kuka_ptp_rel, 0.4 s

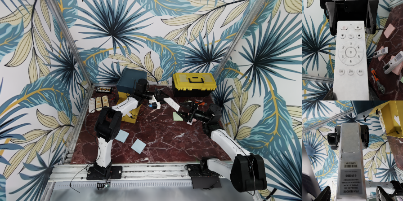R joints 3 65 32 32 -63 109, 292 -141 279, 41 91 -2, -32 12 -94, 62. L joints -28 117 88 16 72 85, 372 -76 265, -19 -98 -7, -30 13 -94, 40. Camera -113 76 901, 60 -6 -80, -3 -100 5

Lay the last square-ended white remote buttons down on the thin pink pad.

R: PTP_REL {A1 2.11, A2 1.14, A3 0.66, A4 -0.45, A5 0.53, A6 -0.33}
R: GRIP(61.9)
L: PTP_REL {A1 -0.04, A2 -0.19, A3 0.08, A4 -0.12, A5 0.15, A6 0.11}
L: GRIP(0.0)
